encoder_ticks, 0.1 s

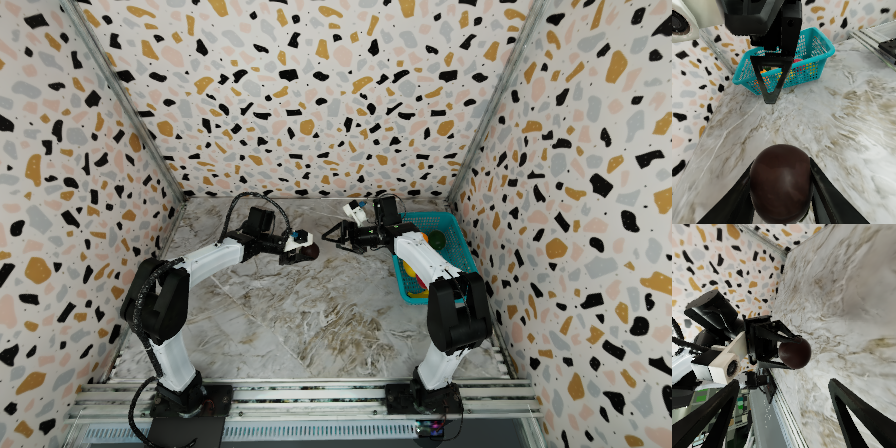R joints 14 100 75 -24 -57 26, 375 -64 215, 15 90 -41, 29 -43 -85, 92. L joints -24 107 74 -12 49 55, 376 4 162, 12 -88 -46, -97 1 -26, 46. Camera -118 -58 899, 63 -2 -78, -1 -100 1
2206,3180,2903,1778,1400,2349,92,1780,3271,2887,1912,2607,2672,46

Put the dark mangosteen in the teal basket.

2208,3178,2900,1790,1401,2353,94,1784,3263,2911,1925,2626,2677,2
